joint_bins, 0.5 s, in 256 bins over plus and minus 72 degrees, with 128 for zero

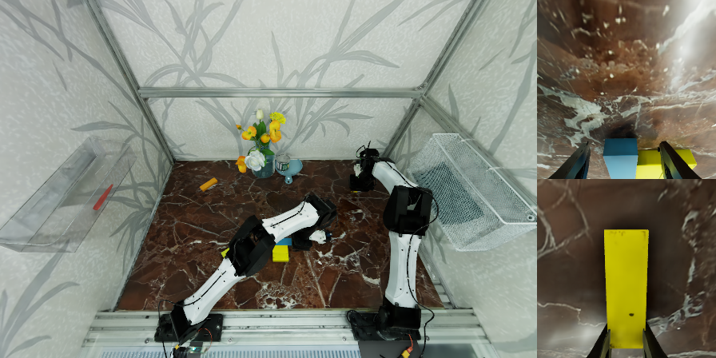R joints -6 143 122 -55 1 2, 535 -361 15, 24 -4 -97, -14 -99 0, 28. L joints -54 145 128 -82 -8 35, 272 -48 21, 0 21 -98, -100 1 1, 63. Camera -49 58 796, 64 0 -77, 0 -100 0

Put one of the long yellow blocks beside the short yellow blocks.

141 92 79 140 130 138 47 137 92 81 144 131 122 165
